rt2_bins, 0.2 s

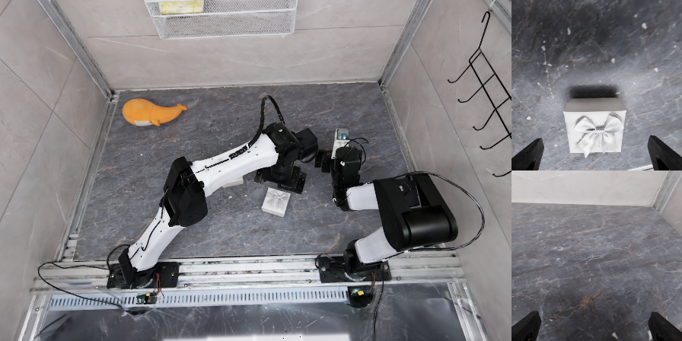R 370 -300 73, 91 -13 -40, -11 -99 7, 95. L 237 -104 84, 2 -3 -100, -34 -94 2, 95. Camera -122 -36 829, 49 1 -87, -3 -100 -2

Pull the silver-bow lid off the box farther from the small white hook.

0 128 128 128 128 128 128 0 128 128 128 128 128 127 0
